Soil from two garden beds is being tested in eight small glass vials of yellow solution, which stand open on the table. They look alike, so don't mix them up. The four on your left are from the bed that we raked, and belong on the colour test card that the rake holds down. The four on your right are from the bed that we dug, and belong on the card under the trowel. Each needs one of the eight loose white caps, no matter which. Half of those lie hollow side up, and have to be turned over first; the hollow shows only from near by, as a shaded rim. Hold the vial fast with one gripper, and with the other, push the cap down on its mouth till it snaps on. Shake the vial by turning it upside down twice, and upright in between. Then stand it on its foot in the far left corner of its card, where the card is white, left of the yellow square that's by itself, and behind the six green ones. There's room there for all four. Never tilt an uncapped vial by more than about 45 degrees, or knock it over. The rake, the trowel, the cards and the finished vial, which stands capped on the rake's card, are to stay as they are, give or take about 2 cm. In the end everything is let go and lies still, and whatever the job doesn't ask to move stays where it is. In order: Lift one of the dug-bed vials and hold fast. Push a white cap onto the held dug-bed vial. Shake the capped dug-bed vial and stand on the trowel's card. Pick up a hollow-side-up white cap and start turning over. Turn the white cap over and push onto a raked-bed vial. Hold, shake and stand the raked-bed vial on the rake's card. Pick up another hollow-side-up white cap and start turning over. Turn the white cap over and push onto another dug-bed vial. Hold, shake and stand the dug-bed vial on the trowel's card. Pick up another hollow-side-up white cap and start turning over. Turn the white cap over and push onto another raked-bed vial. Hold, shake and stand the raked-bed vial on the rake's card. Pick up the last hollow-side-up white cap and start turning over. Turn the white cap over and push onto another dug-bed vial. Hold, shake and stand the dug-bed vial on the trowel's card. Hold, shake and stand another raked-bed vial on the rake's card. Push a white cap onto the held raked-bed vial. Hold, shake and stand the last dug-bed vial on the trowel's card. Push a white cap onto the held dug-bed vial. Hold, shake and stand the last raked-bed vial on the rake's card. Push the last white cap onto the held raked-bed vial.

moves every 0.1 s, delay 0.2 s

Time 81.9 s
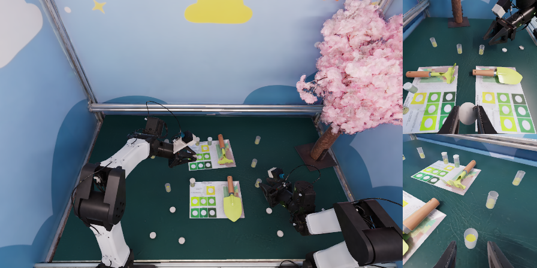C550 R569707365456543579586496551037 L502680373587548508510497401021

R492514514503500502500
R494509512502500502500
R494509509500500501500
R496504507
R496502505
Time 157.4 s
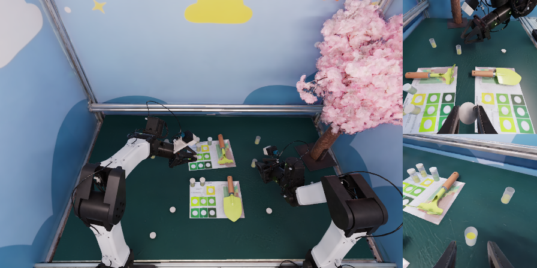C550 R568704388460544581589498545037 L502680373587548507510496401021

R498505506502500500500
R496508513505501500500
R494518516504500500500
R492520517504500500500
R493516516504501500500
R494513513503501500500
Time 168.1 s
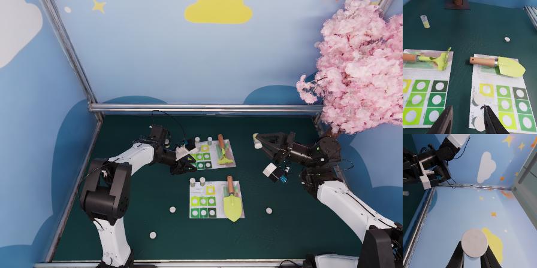C550 R547634358409484537508403477019 L502693372584555505514488402038

R520471440564519494490 L507463505511503492500
R518477439563520495490 L506472504508503493500
R515487441559520496490 L504487502505502495500
R514491445556520497490 L502499501
R511498476530515501490 L501503504500499500500
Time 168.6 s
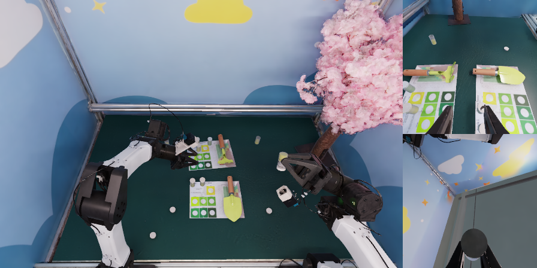C550 R554618326410462523491466407019 L504683373587549508511497401038

R509502505506509505490 L500503507501498500500
R509511544467501511490 L489503517502489499500
R510520571436497516490 L477504527504480499500
R511531585417495520490 L454509533503466497500
R511540590407495523490 L433511540504455497500
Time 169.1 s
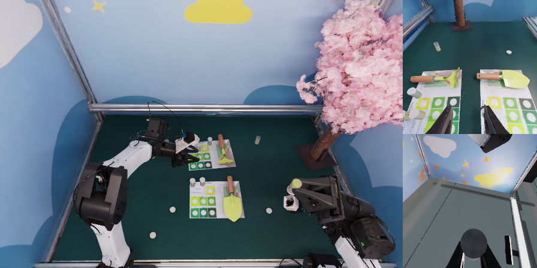C550 R556616312410459515481505402019 L504681376588545512513501401038

R511548586405497524490 L421512542504449497500
R511554582404500525490 L417513543505447497500
R510563573403502525490 L416514540504447497500
R509571566403504525490 L414516537504447496500
R508580555402507524490 L419517532504450497500
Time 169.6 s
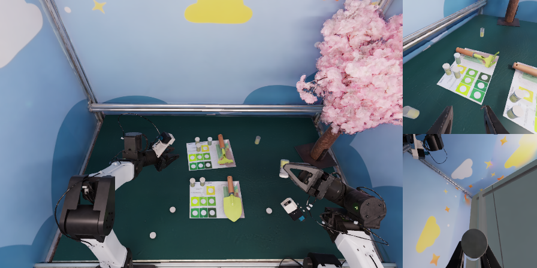C550 R557626330412471538497424435019 L480689385573542554559500419038

R507586545402508522490 L423519528503454497500
R507590532402510521490 L440524522501464498500
R506593521402512519490 L453530517498472499500
R505595506402514517490 L473532510496482500500
R504595494402515515490 L486532505495490500500
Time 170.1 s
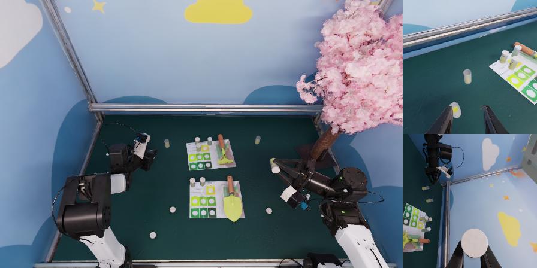C550 R557643342414498552518405526019 L455695395540539583590499457038

R505590481405516512490 L491526502496493500500
R505585472407516510490 L491519501497494501500
R504562479435512504490 L492512501498494501500
R504542488461508500490 L491510501499494501500
R504509505503503494490 L492511501499494501500
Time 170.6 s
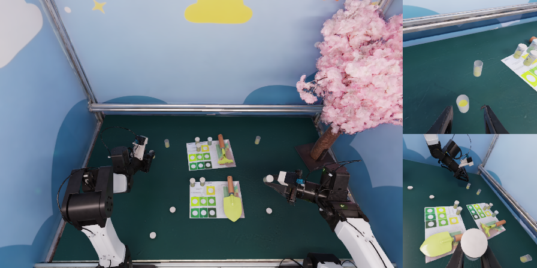C550 R558665342416530546537469588019 L452702397535542584593497463038

R504484520534499489490 L491511501499494501500
R504466524554497485490 L493511499498495501500
R504460524563497483490 L495509498498496500500
R504458517565499482490 L497504499
R505457511566500481490 L499502500
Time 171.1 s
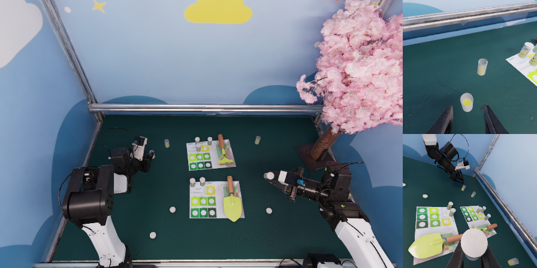C550 R558658344417522551533445577019 L450704397531542585594497467038

R505457503567503481490
R505456498568505481490
R505459491567508482490
R505460486567510483490
R505463480567512484490
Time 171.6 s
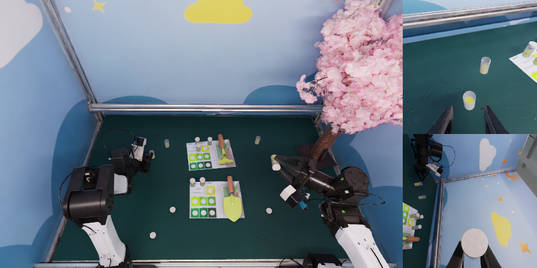C550 R557636341415488551513401498019 L449705397529543586595497469038

R505467477567513486490
R504472472566515487490
R504475468566516489490
R504482468561516492490
R504486469556516494490
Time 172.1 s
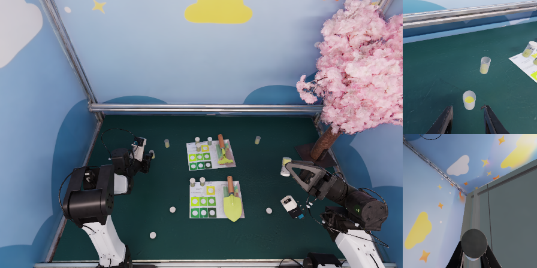C550 R556620326412464532492446416019 L449705397529543586595497469038

R505494487534512499490
R506497502516509503490
R507500517500506506490
R507502523493505507490
R507502526490504508490
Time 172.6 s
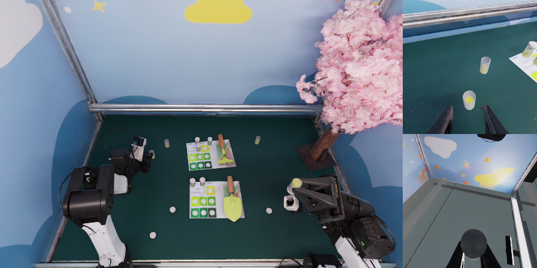C550 R556616311410459514480511403019 L449705397529543586595497469038

R507502526489504508490
R507500525489503508490
R507497520490503508490
R506496516492503507490
R505496511494502506490
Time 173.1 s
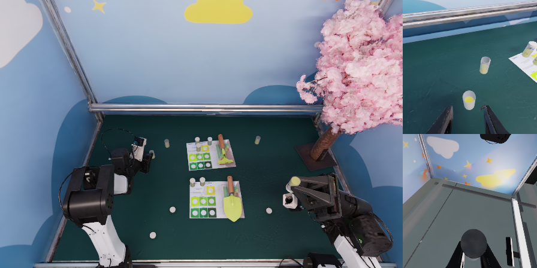C550 R556617314410458516478510403019 L450705397530543586595497469038

R503498506496501504490
R501499503497500502490
hold
hold
R499500498
